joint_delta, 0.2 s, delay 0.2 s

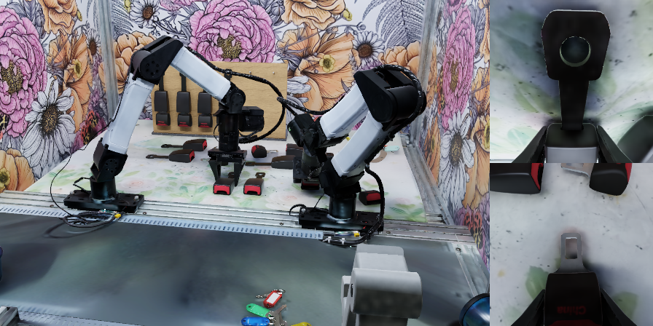R joints 39 53 10 -12 19 28, 198 -222 18, 61 5 -79, 8 -100 0, 51. L joints -54 117 78 -59 11 -52, 173 12 17, -23 0 -97, -2 -100 1, 47. Camera -1079 -254 595, 91 16 -38, 17 -99 0

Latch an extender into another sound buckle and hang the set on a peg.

R495422541396490478459 L492462517464483453455
